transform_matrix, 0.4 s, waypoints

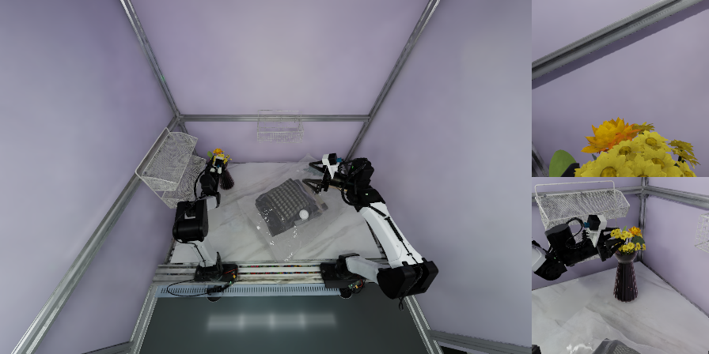R 308 -118 398, 43 90 -11, 90 -43 -1, 94. L 512 329 280, 97 -6 23, 4 -91 -41, 45. Camera -122 71 901, 63 -1 -78, -1 -100 0
right matrix: 0.056 0.901 0.431 0.308 0.097 -0.435 0.895 -0.118 0.994 -0.008 -0.112 0.398; gripper: 0.094
left matrix: -0.229 0.042 0.972 0.512 -0.404 -0.913 -0.056 0.329 0.885 -0.406 0.226 0.280; gripper: 0.045

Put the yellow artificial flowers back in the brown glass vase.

right matrix: 0.055 0.900 0.432 0.308 0.098 -0.435 0.895 -0.118 0.994 -0.007 -0.112 0.398
left matrix: -0.235 0.044 0.971 0.507 -0.394 -0.917 -0.054 0.329 0.888 -0.396 0.233 0.265; gripper: 0.034
